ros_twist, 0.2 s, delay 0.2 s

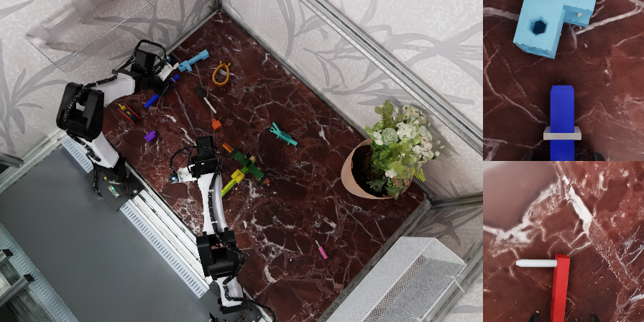R 217 103 54, -12 33 -94, 47 85 24, 30. L 368 449 16, 49 3 -87, 5 -100 0, 36. Camera 179 -152 1166, 15 15 -98, 71 -70 0

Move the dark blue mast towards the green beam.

right_twist: {linear: {x: 0.000, y: 0.000, z: 0.000}, angular: {x: 0.00, y: 0.00, z: 0.00}}
right_gripper: {position: 0.030}
left_twist: {linear: {x: 0.000, y: 0.000, z: 0.000}, angular: {x: 0.00, y: 0.00, z: 0.00}}
left_gripper: {position: 0.032}
